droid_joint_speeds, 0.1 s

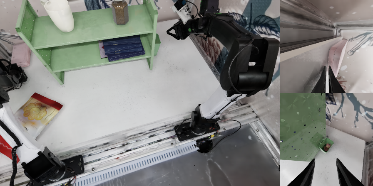R joints -16 88 70 -25 -38 -30, 427 -324 224, 72 43 -55, 51 -86 -1, 50. L joints 21 140 88 21 14 -83, 594 490 12, 85 7 -52, 52 6 85, 8. Camera -126 7 714, 47 -15 -87, -29 -96 0

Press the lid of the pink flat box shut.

[0.00, 0.00, 0.00, 0.00, 0.00, 0.00, 0.46, 0.00, 0.00, 0.01, -0.01, 0.00, 0.03, 0.92]
